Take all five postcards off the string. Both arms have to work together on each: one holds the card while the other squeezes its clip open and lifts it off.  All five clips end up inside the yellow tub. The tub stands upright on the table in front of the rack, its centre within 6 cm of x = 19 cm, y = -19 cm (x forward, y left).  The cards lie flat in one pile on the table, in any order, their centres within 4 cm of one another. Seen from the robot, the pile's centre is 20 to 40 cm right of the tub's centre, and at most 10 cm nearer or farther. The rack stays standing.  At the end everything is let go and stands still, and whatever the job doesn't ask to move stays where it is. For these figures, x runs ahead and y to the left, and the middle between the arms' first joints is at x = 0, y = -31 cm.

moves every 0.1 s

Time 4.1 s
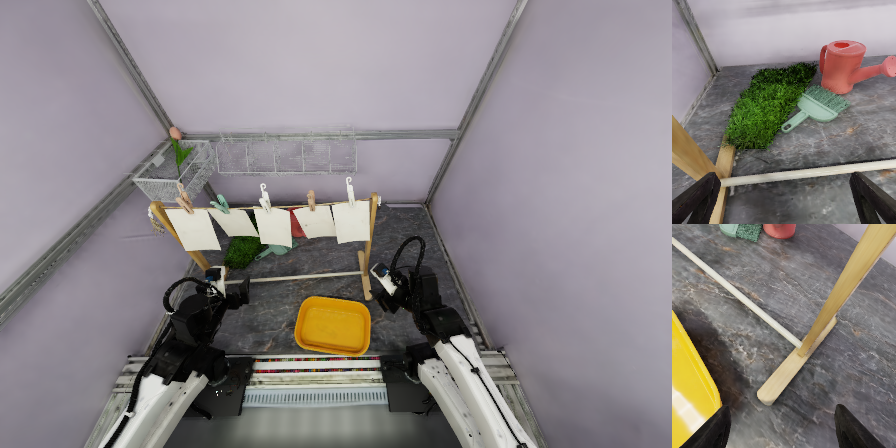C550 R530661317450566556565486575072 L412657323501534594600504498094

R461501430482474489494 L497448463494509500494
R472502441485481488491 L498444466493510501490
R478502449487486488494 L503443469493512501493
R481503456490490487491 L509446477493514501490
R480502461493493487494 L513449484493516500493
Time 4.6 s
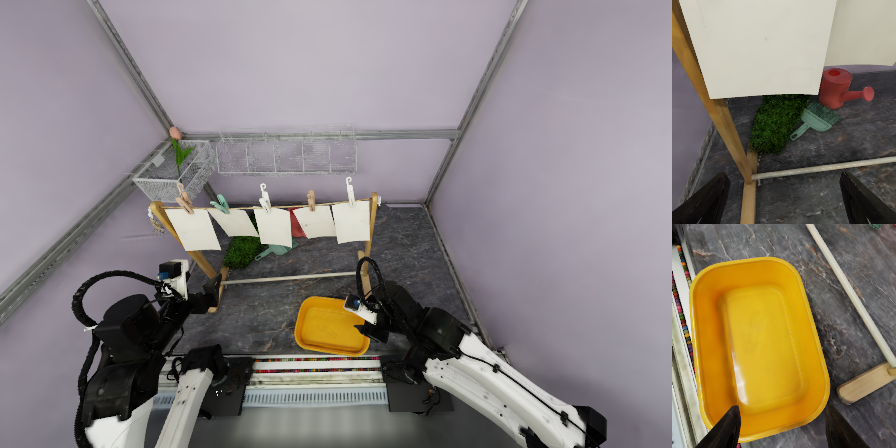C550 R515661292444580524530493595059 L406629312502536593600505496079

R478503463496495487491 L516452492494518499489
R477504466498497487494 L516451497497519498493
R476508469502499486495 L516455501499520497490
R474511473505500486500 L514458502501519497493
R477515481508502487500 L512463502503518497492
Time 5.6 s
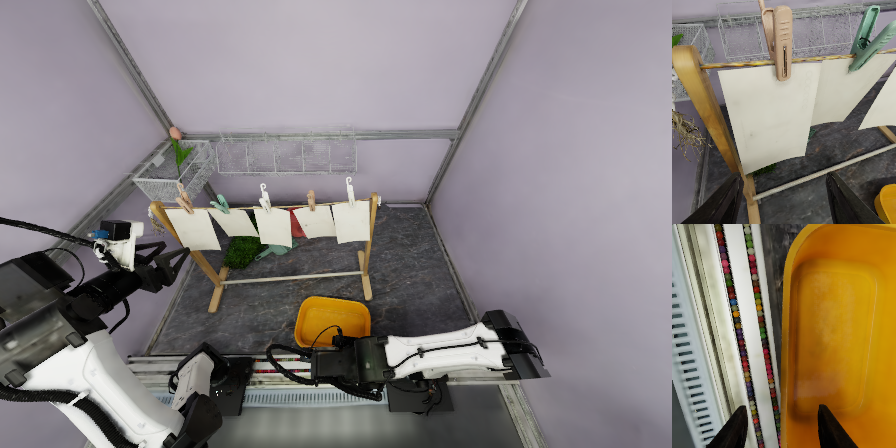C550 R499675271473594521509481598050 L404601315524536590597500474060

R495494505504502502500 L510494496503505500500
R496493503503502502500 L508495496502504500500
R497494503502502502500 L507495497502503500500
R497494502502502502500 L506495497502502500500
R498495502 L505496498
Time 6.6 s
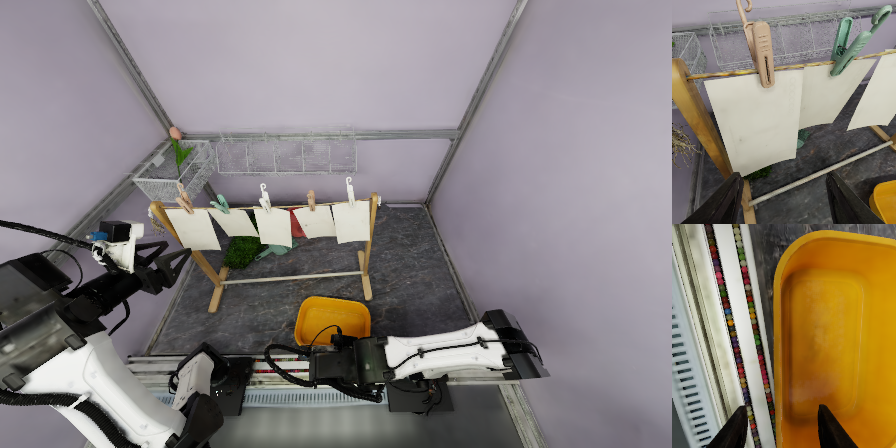C550 R497673272471593524512479597050 L407599314528534590596500471060

hold
R497512503 L499494503501503500500
R492523506 L498487506502506501500
R488533508 L497478510504509502500
R489539509 L496475513505511502500
R490531506500498500460 L497473515506514502500
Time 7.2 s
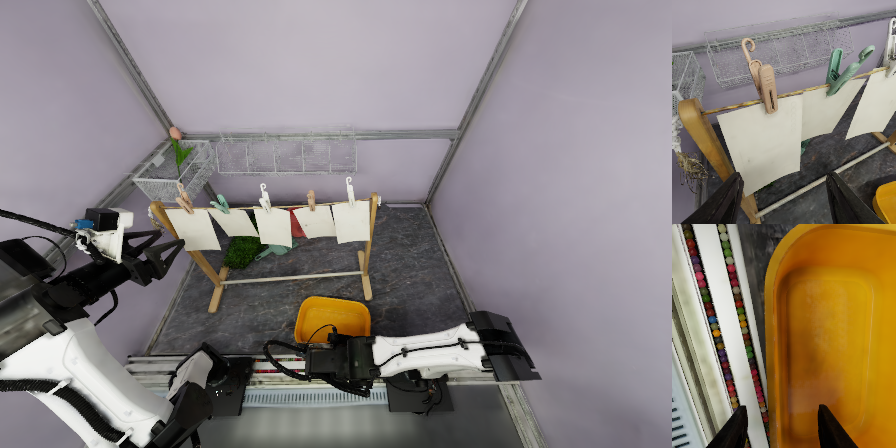C550 R495681275474593526513477596041 L405591317534531589593505463060

R490522503499497502460 L498470515507515502500
R492513501499497502469 L499470516508517502500
R496510500498497501489 L500472516508518502500
R500509499498497500500 L501477516507517501500
R501509498498498499500 L503480515507517501500
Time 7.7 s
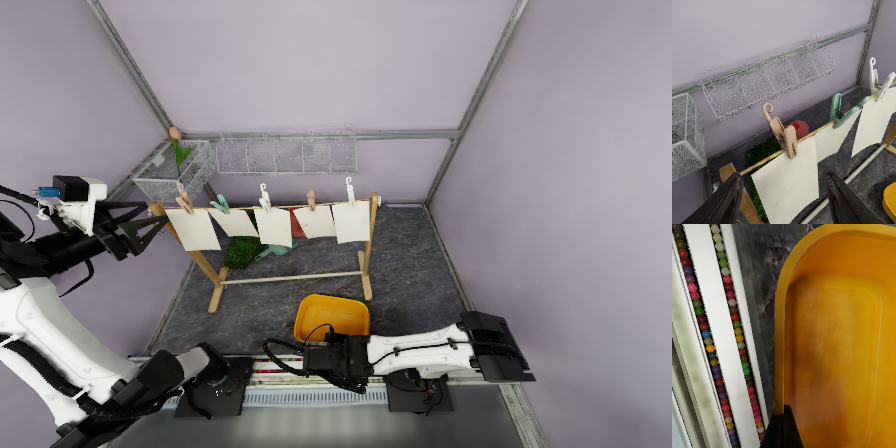C550 R492683276471592526513477596003 L401579325548524584585512448060

R502509498 L501487515506515499500
R502509498 L502489514506514500500
R496504500498497499498 L502494513505513499500
R491499502499497499498 L501497514504512499500
R478497506499496498498 L501501512503510498500
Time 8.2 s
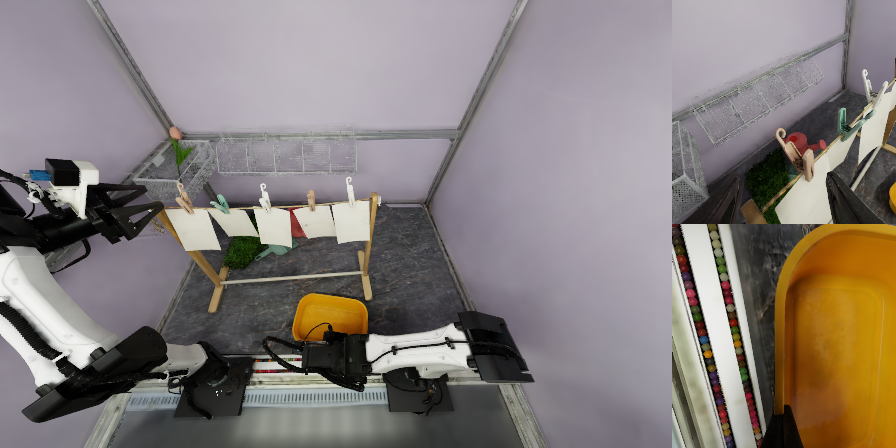C550 R490684277470592525512477597003 L399575332560519578576518438060

R465494509499494498498 L501502510502509498500
R450494513499492499498 L503502506501506498500
R441493516499490500498 L503501503501504498500
R435494518500489501498 L504502501500503498500
R433494519500489502498 L504502501500503498500
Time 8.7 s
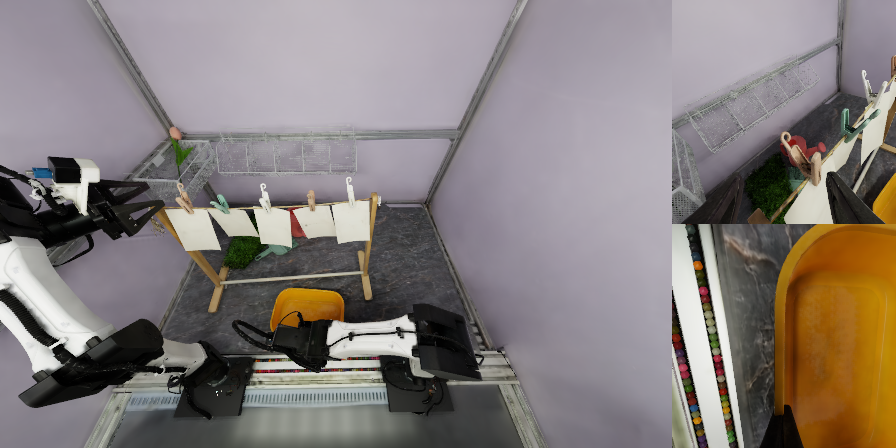C550 R470683284471593522505478597003 L399575333563517576573519435060

R439495517501489502498 L504501501500503498500
R446497515501490501498 L504501501499502498500
R456498511500491501498 L503502501
R464500509500493501498 L501502501
R477503505500494500498
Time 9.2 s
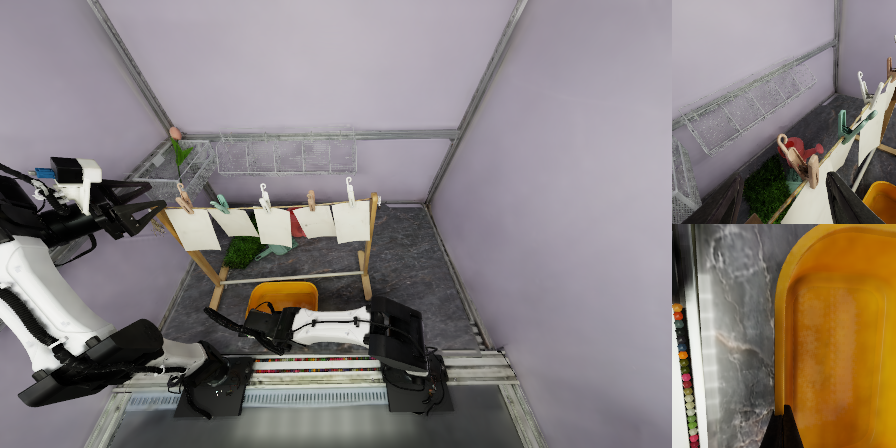C550 R451684290467592521497477597003 L400575334565516575572519433060

R485506503500496499498
R491506501499497499528
R495507500499498499528
R498506499499498499519
R498502499
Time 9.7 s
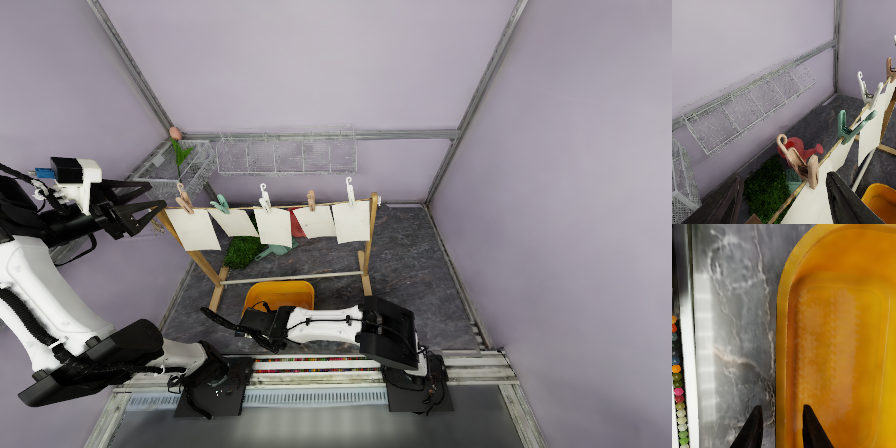C550 R448685290467592520494477597029 L400575334565516575572519433060

R498502499
R498502499
R499502499
R499501500
R499500500
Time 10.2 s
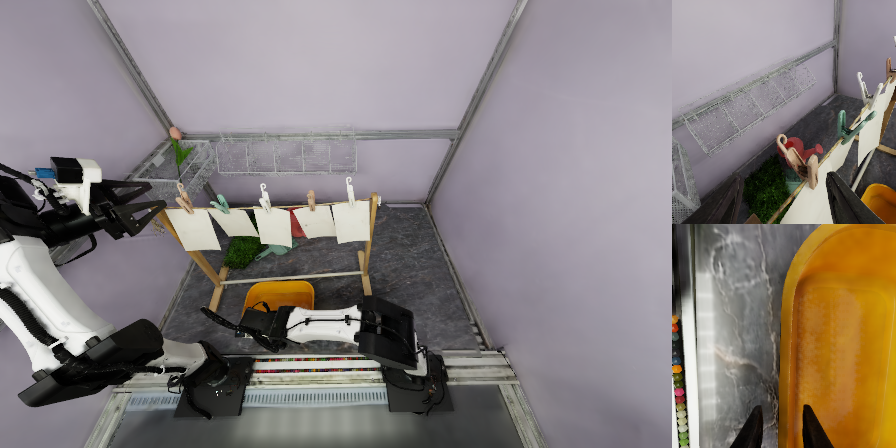C550 R448686290467593519493477597029 L400575334565516575572518433060

hold
hold
hold
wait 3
R504490497
R508479495
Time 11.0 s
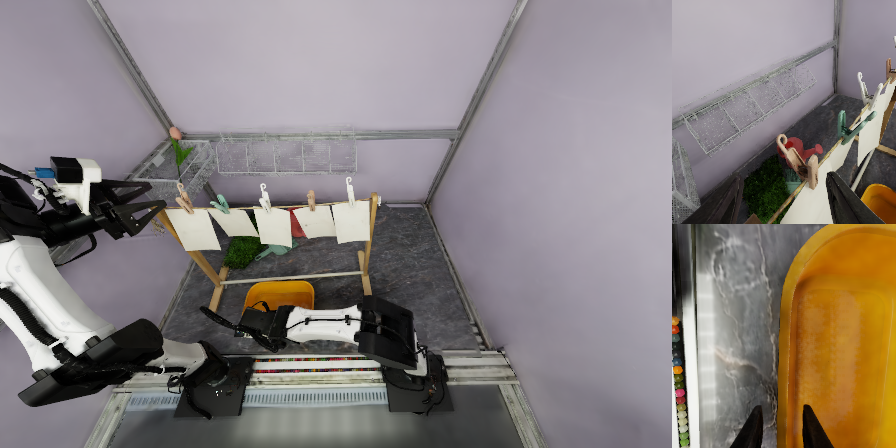C550 R448685290468593519493478597029 L400575334565516575572518433060

R510467493499501505500
R512456493498502511500
R504449496496503522500
R498452499494504529500
R483458505492504535500
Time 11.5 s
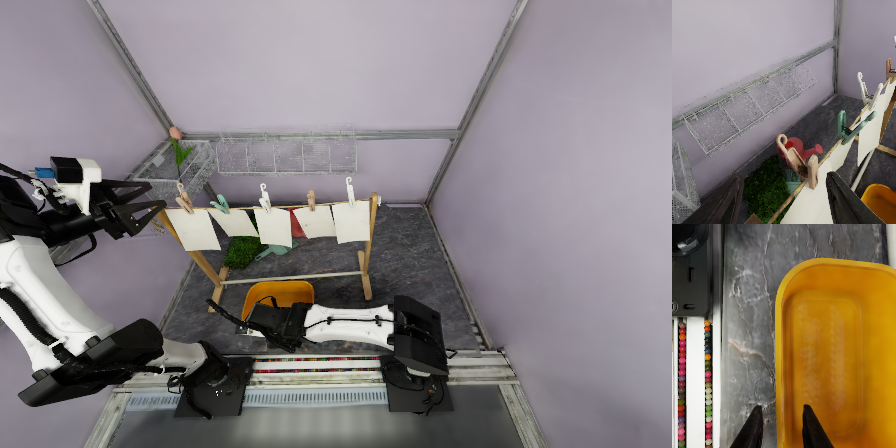C550 R451673289452586517498480598029 L400575334565516575572518433060

R473461511492505538500
R462458515492504541509
R455452516493504544509
R450446518493503546514
R448443520493502547510
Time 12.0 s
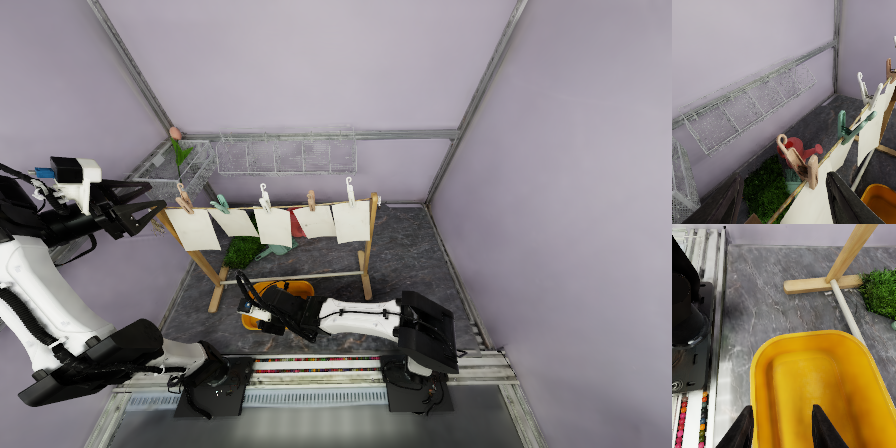C550 R438663297421560514511491599044 L400575334565516575572518433060

R448447523493502546514
R450455523493501544509
R453455523493501544514
R454446524494500545510
R456434525495500548512
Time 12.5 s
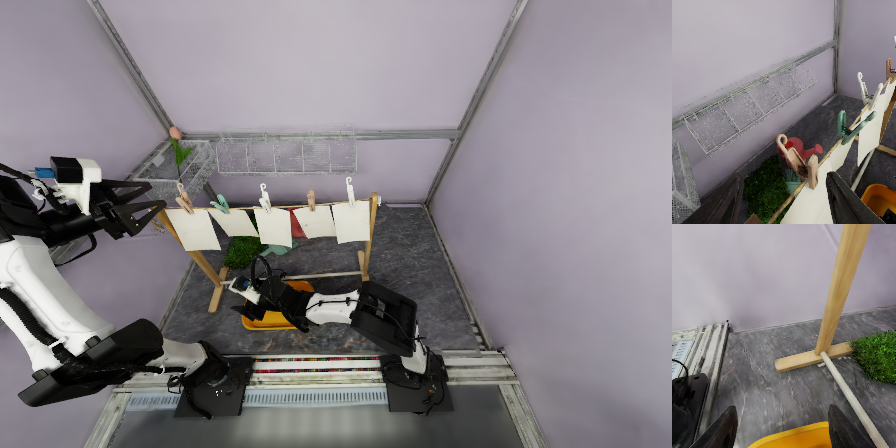C550 R422659306405527514516506599064 L400575334565516575572518433060

R460428525496500550507
R468430524496499550500 L502501502500501501500
R475436522495499548500 L504502504499502501500
R484441519495498545500 L508505507498504502500
R491444517494498543500 L509507510496505502500
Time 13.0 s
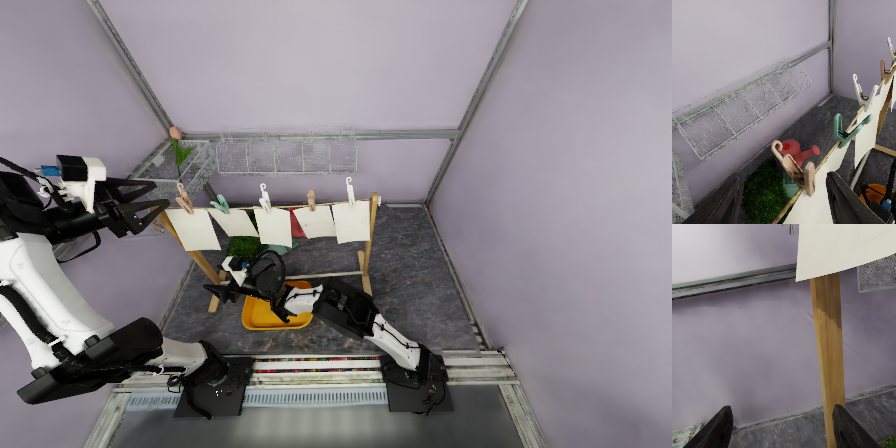C550 R403642318405471514508519598071 L402575335568517572569518430060

R499448514494497540500 L512511512494505503500
R503454514494498538500 L513513513494506504500
R508462513493498533500 L514514512494505505500
R510469512493499529500 L513513511494505506500
R511470512493498522500 L510511508495503505500
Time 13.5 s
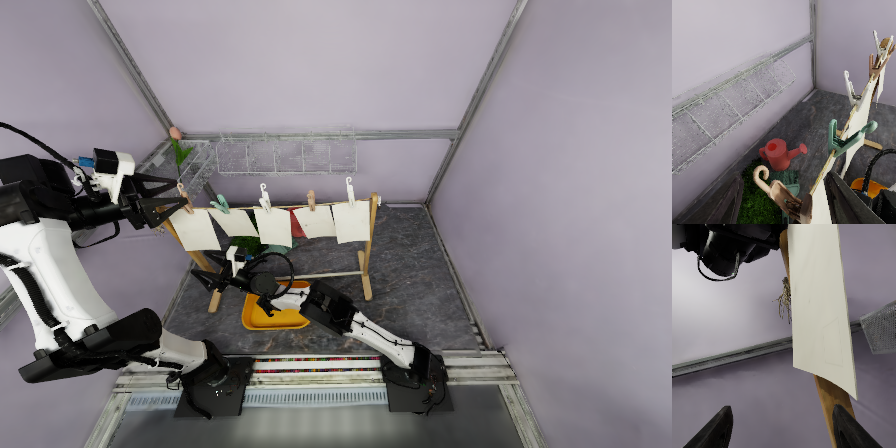C550 R401628322424436512495524597071 L409578340575523562561514422060

R511466513494498517500 L506510506496502505500
R510467514495498512500 L502509503498500504500
R508470514496498510500 L499506502499499503500
R504482513496499506500 L498505502
R499495511495499502500 L498504502
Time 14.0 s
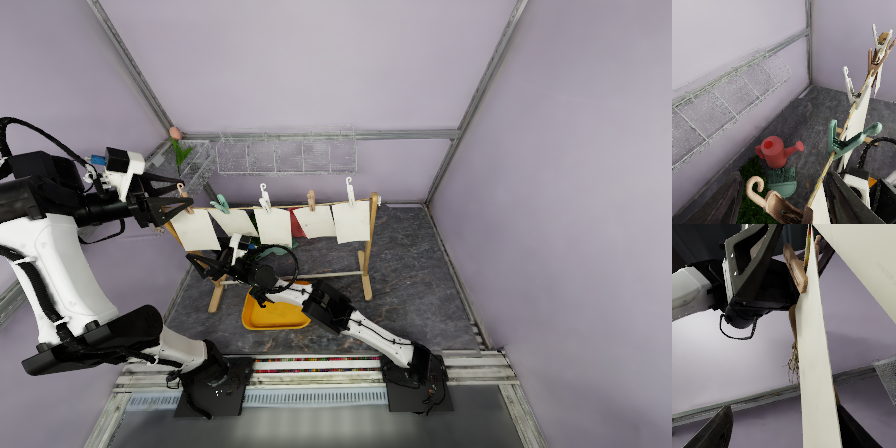C550 R405613325437423510489522597071 L411580340575526561559513421060

R495506509495499498500 L498504501
R494510508495499497500 L498503501
R495510507495500498500 L498502500
R496509506495500498500
R497508506496500498500
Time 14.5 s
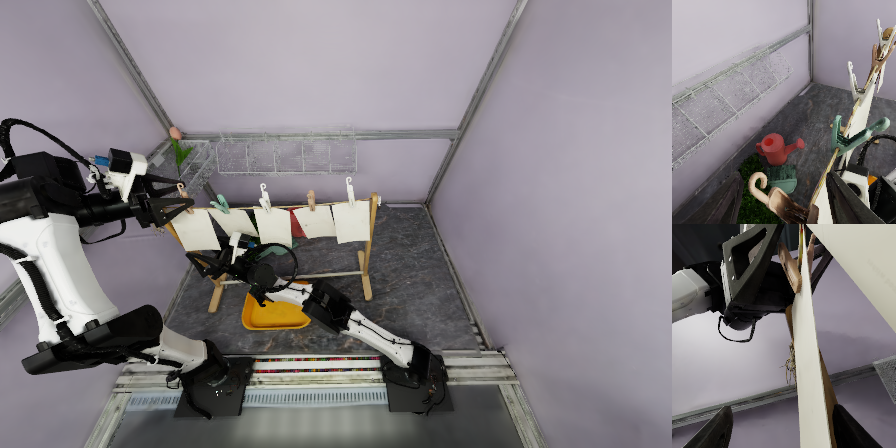C550 R405612326437423510488523597071 L410581341575527561560513421060

R497508506496500498500
R497507505496500499500
R498507504497500499500
R498506503
R499503501
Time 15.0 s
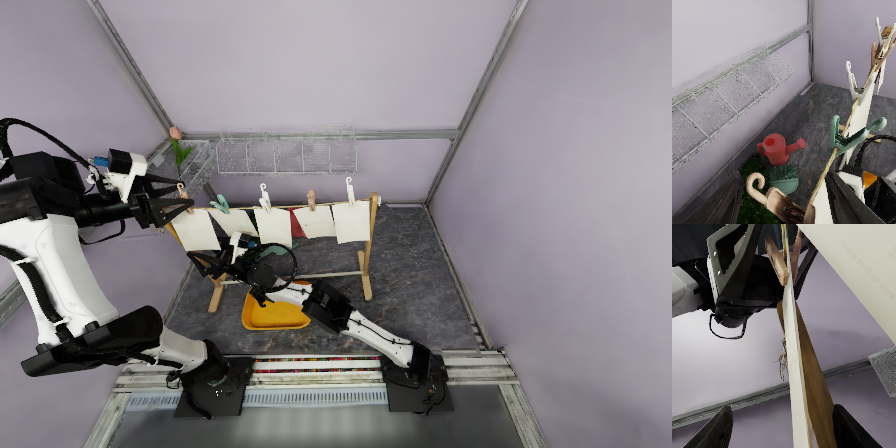C550 R404614327436424513488526596071 L410581341574527561560514421060

hold
hold
hold
R500500500500500500460 L501500501500500500490
R500499500500500500460 L500500501500500500490
